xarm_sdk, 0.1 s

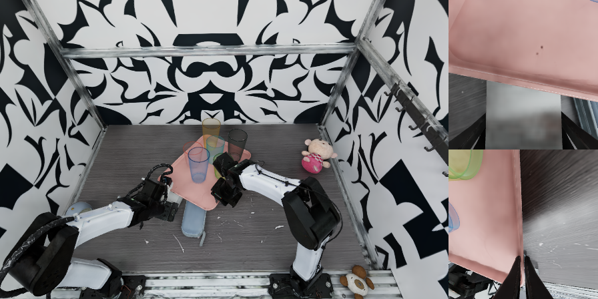R 276 -39 69, 4 36 -93, -53 -79 -32, 4. L 276 171 25, 46 -16 -88, -33 -94 -1, 78. Camera -124 -57 883, 62 0 -78, -1 -100 0
right.set_servo_cartesian([275.8, -39.2, 68.9, -160.9, 9.1, -30.8])
right.set_gripper_position(39)
left.set_servo_cartesian([275.8, 170.6, 25.1, -179.6, -28.8, -19.6])
left.set_gripper_position(735)

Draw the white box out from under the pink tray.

right.set_servo_cartesian([279.1, -34.5, 76.2, -159.5, 10.0, -30.7])
right.set_gripper_position(0)
left.set_gripper_position(675)
